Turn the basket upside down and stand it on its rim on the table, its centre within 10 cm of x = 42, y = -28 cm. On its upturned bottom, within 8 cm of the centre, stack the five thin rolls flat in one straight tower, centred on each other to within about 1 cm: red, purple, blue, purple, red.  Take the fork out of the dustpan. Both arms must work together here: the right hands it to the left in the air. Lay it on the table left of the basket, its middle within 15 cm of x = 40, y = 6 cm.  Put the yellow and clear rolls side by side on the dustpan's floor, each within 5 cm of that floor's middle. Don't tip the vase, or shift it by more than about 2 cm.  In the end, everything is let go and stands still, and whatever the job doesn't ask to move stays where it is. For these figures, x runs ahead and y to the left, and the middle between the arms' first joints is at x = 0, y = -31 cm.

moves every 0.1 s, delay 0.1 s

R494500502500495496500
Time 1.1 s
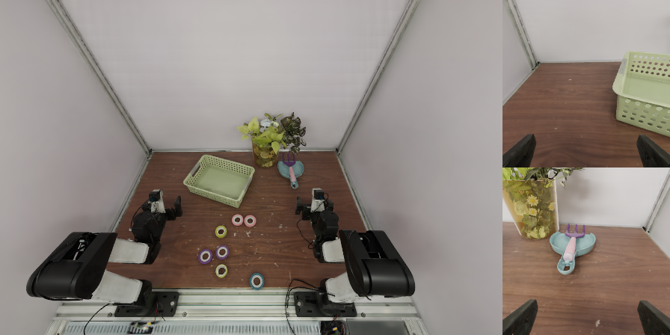C549 R559675357501524597600497500096 L403674356492519598600506507097

R489501503500490492500
R483501505501485487492
R479500508502481484493
R477496510505479482491
R476492512507478482495
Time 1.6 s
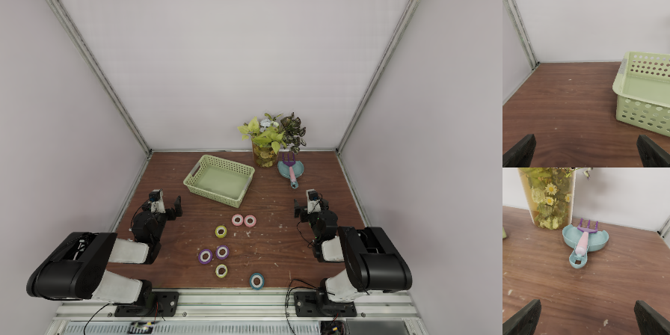C549 R554678358490527596598487514089 L403674356492519598600506507097

R476491511509477481493
R475490510510477481495
R476490510512477482493
R475490510513477482495
R476490510514477482493
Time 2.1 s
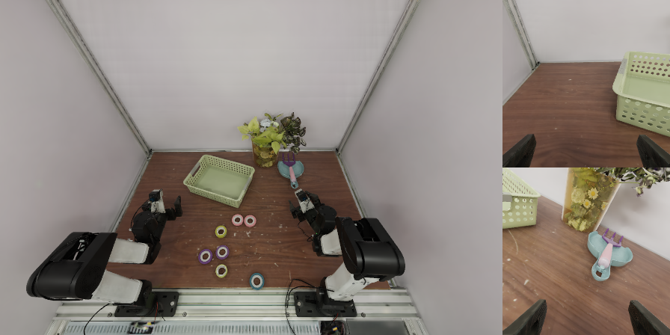C549 R546679361469525592586467538078 L403674356492519598600506507097

R475489509514477482495
R476489508515478483493
R476492507515478484495
R475496506515478484492
R475495506516477485495
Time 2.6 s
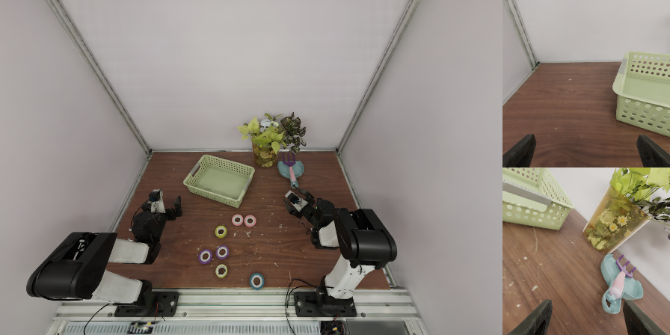C549 R537678364451521584566446552067 L403674356492519598600506507097

R475493506517477485493
R475493506518478486495
R474495505518478486493
R474498504518478487495
R473498503518478488493
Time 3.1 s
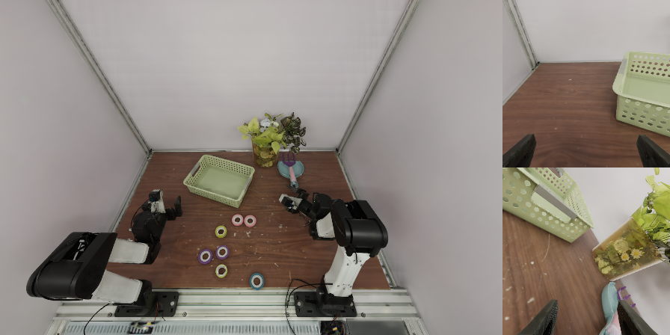C549 R530677367434517573542427554056 L403674356492519598600506507097

R473499502519478488495
R473499502519478489493
R473499502520478490495
R474500502519478491492 L499496494497505500500
R474502501519479491494 L499492487495509500500
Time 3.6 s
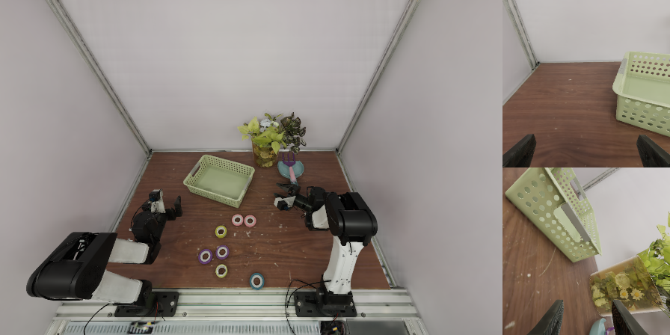C549 R521677369419511558519412543045 L404674356492520598600506507097

R474502500519479492493 L499487480493515501500
R474504500519479493495 L503491474489519501500
R475505500519480494493 L507503471483523501500
R476506500519480495495 L511509470480526501500
R475506499518481496493 L513507471480527500500
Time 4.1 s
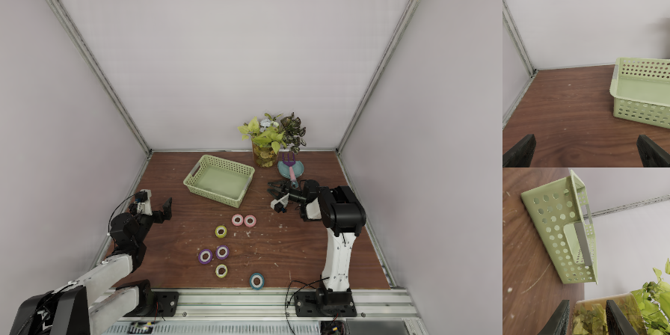C549 R512676372408506540503402521033 L399663349504522598600508494097

R476505500517483497495 L515507471482527499500
R480504498513487497500 L517508475485523498500
R483504499508491498500 L517508479488519498500
R484504499504494499500 L516505483492516498500
R485506501501496500500 L511499487495513498500
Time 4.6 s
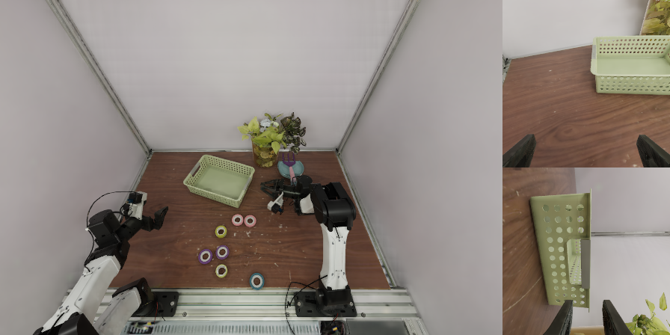C549 R504676372403503525498400502028 L400664340524538589596505472097

R486508501 L508495490498510499500
R488507502 L507493493499509499500
R489504504 L506493493499508500500
R490503505500500500500 L504491494499507500500
R490504506 L504492495500507500500
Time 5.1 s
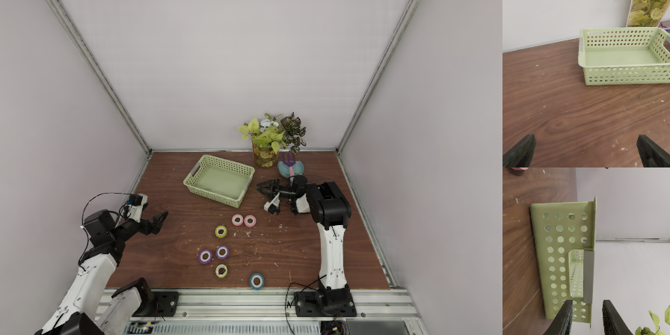C549 R500678372402503521498400501028 L401664337532542585593503463097

R493504505 L504493496500505499500
R496505504 L504495497500504499500
R498504504 L504495498501504499500
R498504504 L502493500501503499500
R498504504 L502493500502503499500
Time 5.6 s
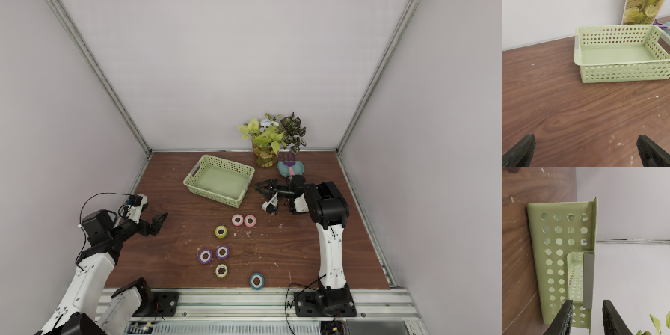C549 R498678372402502521498400500028 L402664336535543583592502460097

R498504504 L502494500
R498503503 L502497500
R498502501
hold
hold
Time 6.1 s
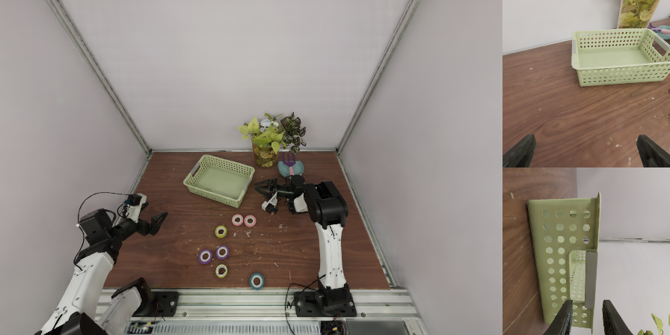C549 R498679373402503522498400500028 L403662336537542583591502458097

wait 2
R496500502
R492499505
R487498507
R486499507
R484500506
R483502506
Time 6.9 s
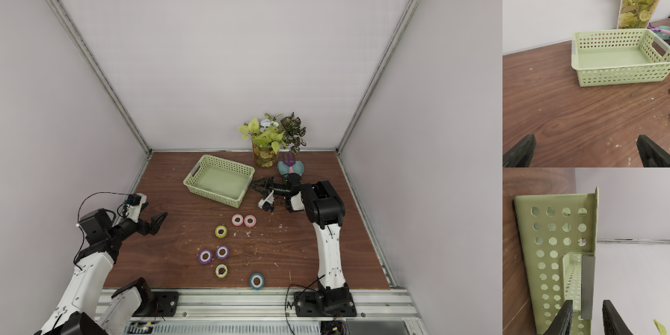C549 R493678375402502521498400500028 L403662336537542583591502458097

R481502506
R480502507
R487501505
R495501504
R501501502500501500472
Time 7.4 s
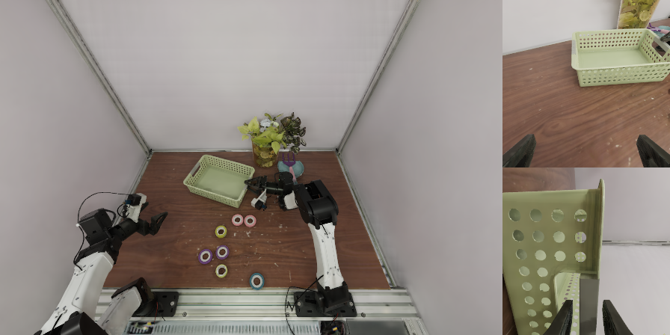C549 R486678376402503521498400501028 L403662336537542583591502458097

R502501502500501500472
R502501502500501500487
R502501502500501500487
R502501501500501500487
R503484501
R503467500
R504448498493503502490
R505431496485504505490
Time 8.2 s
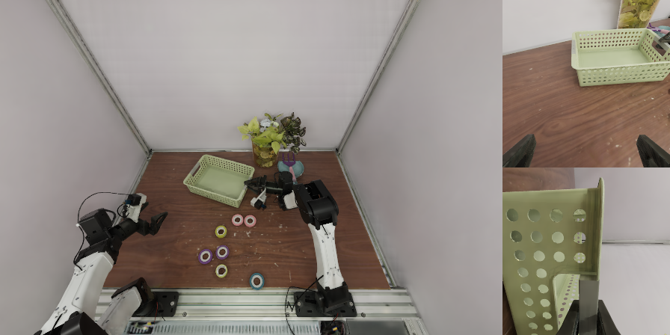C549 R486677377402503521497400504013 L403662336537542583591502458097

R506432493482505508490
R506440492481505510490
R506456491479505511490
R506467491477505511490
R506469491477505512490
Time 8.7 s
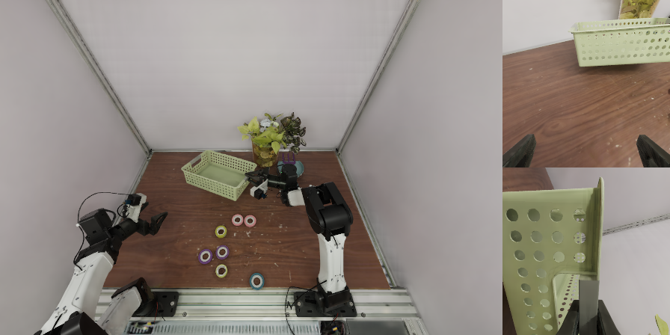C549 R487662376404503528506405531013 L403662336537542583591502458097

R507464492480506513490
R507459492482505514490
R507458492483505515490
R506460492483504515490
R506462492483504515490
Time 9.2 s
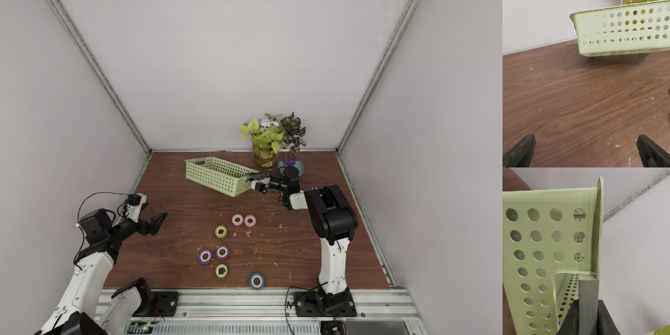C549 R490660375406503535520423561013 L403662336537542583591502458097

R506464493482504514490
R506466492482503514490
R505468493481503514490
R505470493481503514490
R504472493481503514490
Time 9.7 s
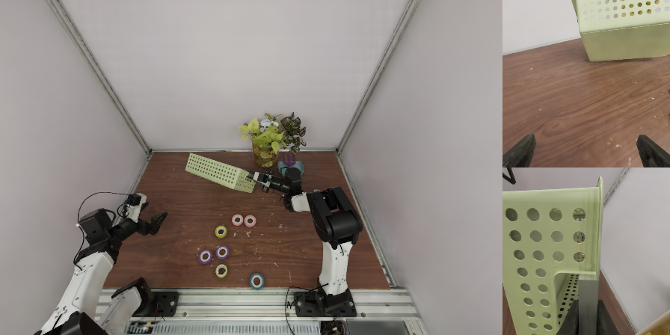C549 R491657375408503540533449579013 L402662336537542583591502458097

R504474493481503514490
R504475492481502514490
R503475492480501514490
R501475491480501514490
R501475491480501515490
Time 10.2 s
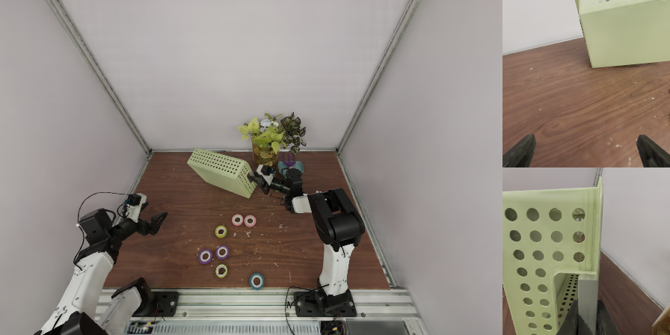C549 R493658375410504544542482589013 L402662336537542583591502458097

R500474491481501515490
R499472491482500515490
R498474490482499515490
R497475489481499515490
R497478488481498515490
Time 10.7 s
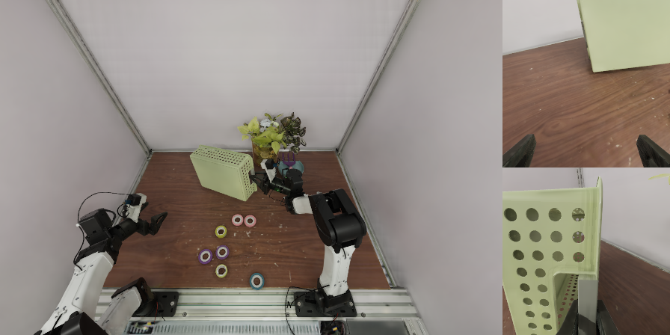C549 R494658376412506546547517587013 L402662336537542583591502458097

R497480488480498515490
R497482489480497515490
R497484489480497515490
R497488490481496515490
R498491490481496515490
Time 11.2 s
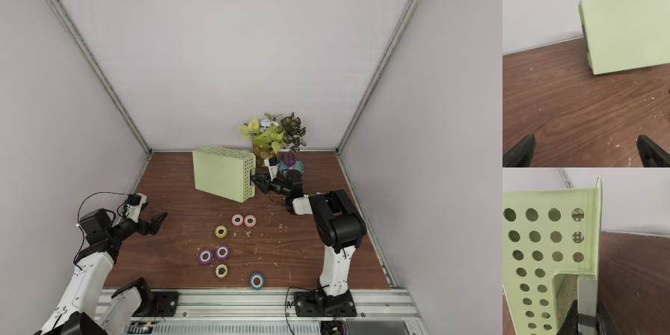C549 R494660375412507546543550575013 L402662336537542583591502458097

R499495491481496515490
R501498493481496514490
R503499494481496513490
R504497495481495512490
R508499498481496512490
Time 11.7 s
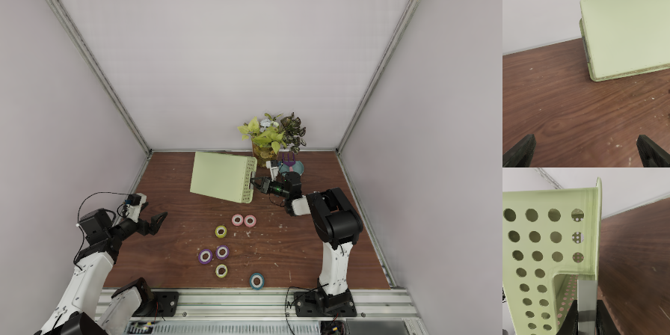C549 R494666374410510543534578553013 L402662336537542583591502458097

R509504500481496511490
R510510502480495510490
R510512504481495510490
R509510504483495509490
R508510502485495508490
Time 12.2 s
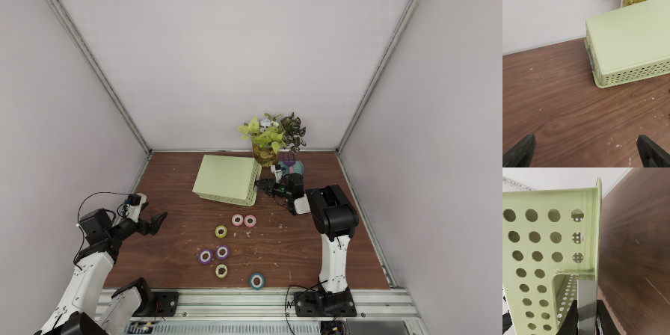C549 R498676376409513540524594523013 L402662336537542583591502458097

R506507500488495507490
R503502498493495505490
R502500497495495504490
R501499497497495503490
R500500497497494503490
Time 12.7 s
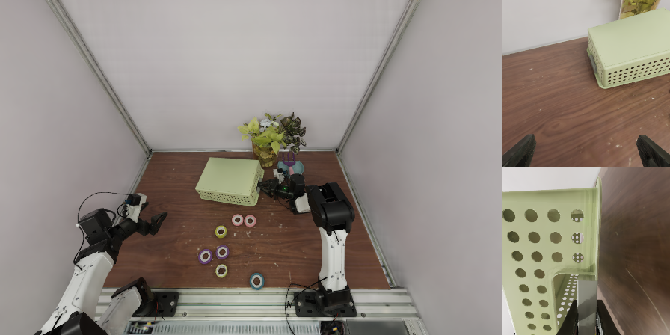C549 R501682378408515537518598504013 L402662336537542583591502458097

R501500498498495503490
R501500497498495502490
R501501496498495502490
R501501496498495502490
R500500496499495502490
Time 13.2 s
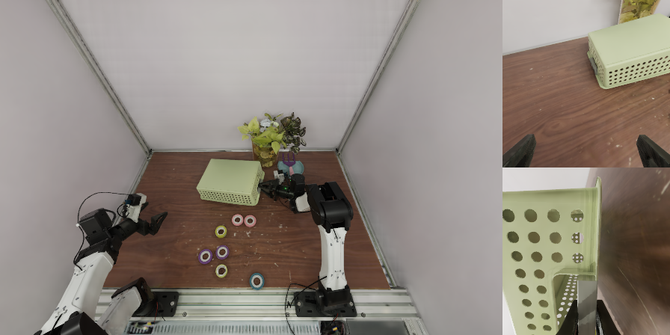C549 R502685378408516535515599496013 L402662336537542583591502458097

R500498495501496501490
R499497495502496501490
R499496495502496501490
R499496495502496501490
R499496495502496501490
R499496495502496501490
R499496496502497501490
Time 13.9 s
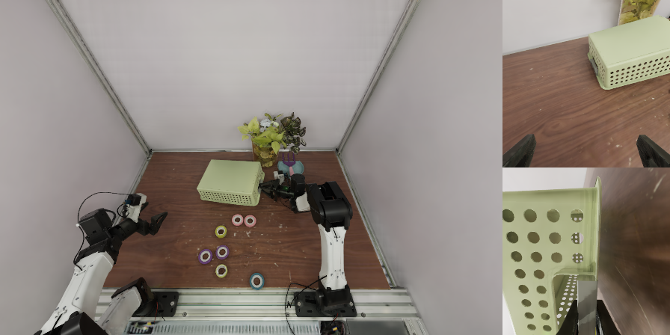C549 R502686378407515533514599494013 L402662336537542583591502458097

R499496498502498500490
R500495500503499500490
R500495501503500500490
R500495502
R501495502
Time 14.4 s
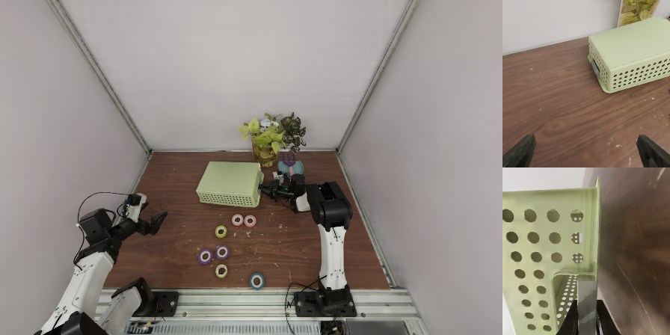C549 R502686377406515531514599494013 L402662336537542583591502458097

R501495502
R501495502
R500495502
R500496502
R500505502501500493514
R500516502499500486500
R500519503497501481500
R501518502495502477489
R501517500494502475490
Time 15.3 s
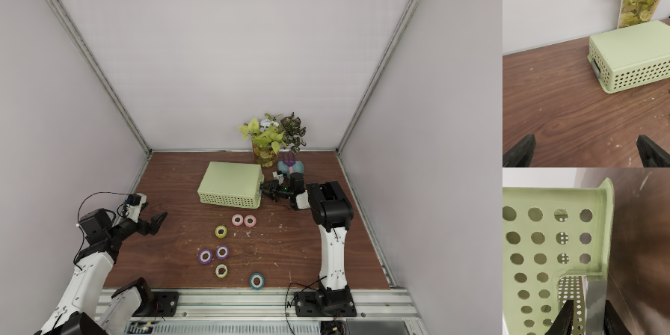C549 R503689378408524531524597496024 L402662336537542583591502458097

R500519496492501474494
R500518493491501473500
R501517491490501472500
R502514490490502471500
R503512490490502471500
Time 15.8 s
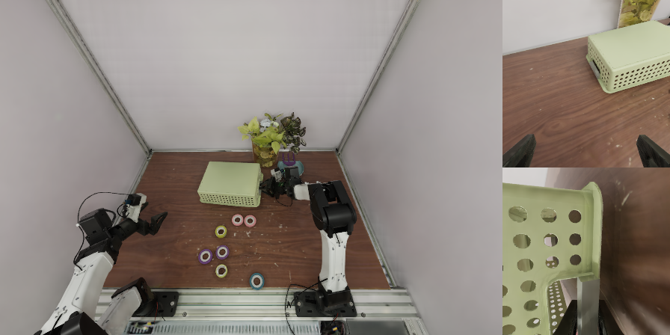C549 R502692380418549531549587492017 L402662336537542583591502458097

R505512488490502471500
R507514487489502470500
R513510484490502476504 L514503500497501502500
R517505482491501483500 L528506500495503505500
R527495479491501489505 L540507500493505506495
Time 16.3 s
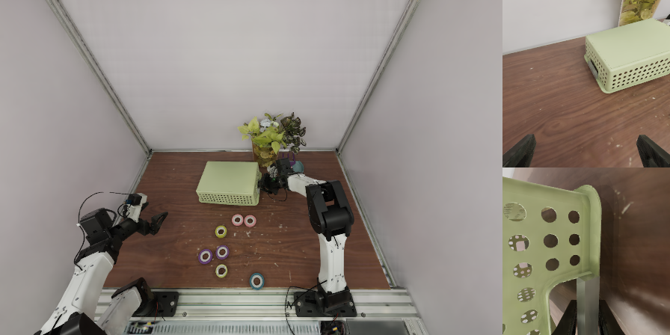C549 R502692381434569529570571489020 L404663336538543582590503457097

R532482480494501493500 L539510500491503506495
R540475489498501494500 L535513500488500506495
R544477494500501493500 L534513501488499507500
R544486494499501492500 L533512501488499507500
R542492494499500492500 L532514501488498507500
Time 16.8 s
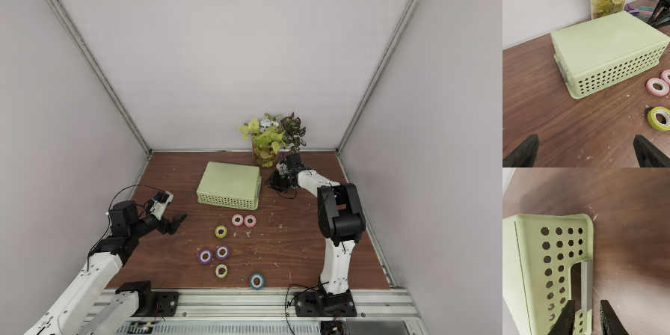C549 R515685381440573532574566488023 L424664336544552573583507445091

R542491494499500492500 L531514502488498508494
R542487496501500492500 L532514502489499508494
R543484498501500492500 L533512502490499508495
R542483497502500491500 L533510502490500507500
R542485497501500491500 L534511501490500507500
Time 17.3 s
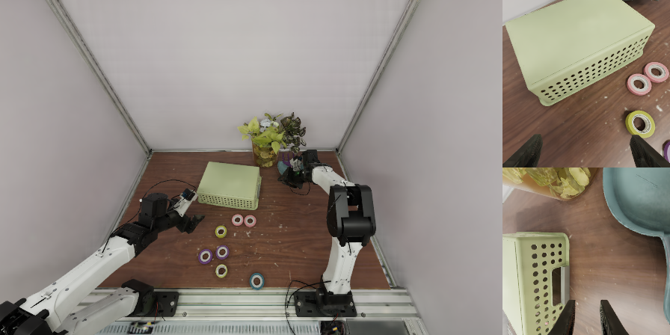C549 R532681384445575537578562491023 L442669336544565562578507438084

R542486496501500491500 L534511501490501508500
R542487497501500491500 L535512499490501508494
R542488497501500491500 L535512499490502508494
R539491500503501489505 L534512499490502508495
R537494503505501486505 L534513498489503508500
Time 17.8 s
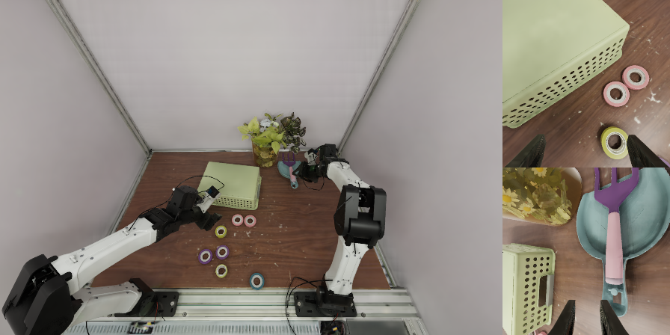C549 R549675389452575546583556495024 L459671337543575550572505431078

R518506506508502483500 L535514497489504508500
R501512511511503480500 L535515495489504508500
R495512506508503485500 L521513494491502507500
R489515510505503488500 L515517493492501506495
R493514514504503491500 L511520494493501506495
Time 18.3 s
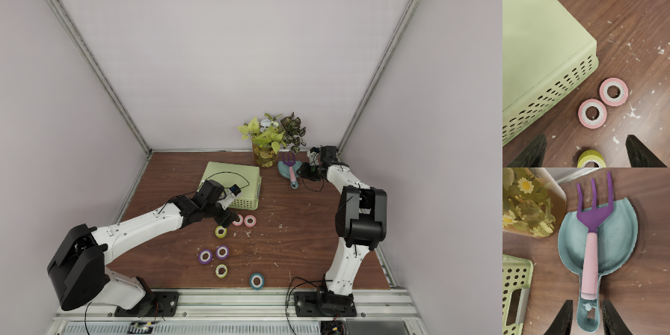C549 R553677393465575556591541501027 L475674338542582539565503424075

R496518515503504492500 L513522495493501506500
R497523507499504495500 L509519495494501505500
R497530504495504497500 L503517494496500504500
R498532502493504498500 L499516496497499503500
R498531501492503499500 L498518496498499502500
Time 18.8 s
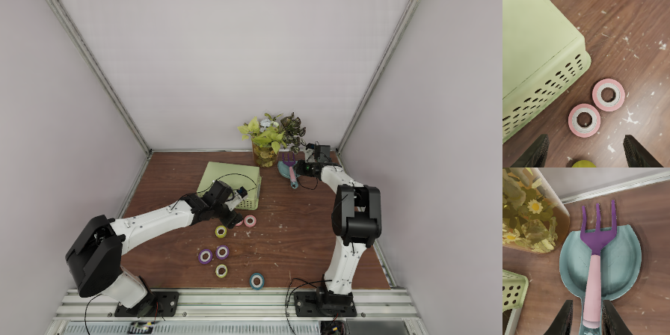C549 R552677400471571564594534504027 L479679338540585534564501423072

R497528501493503499500 L498520496498499502500
R497522503494503499500 L498521495498499502500
R496517504495503499500 L497521495498499503500
R496517505495502499500 L498521495498499503500
R496518504495502500500 L497521495498499503500
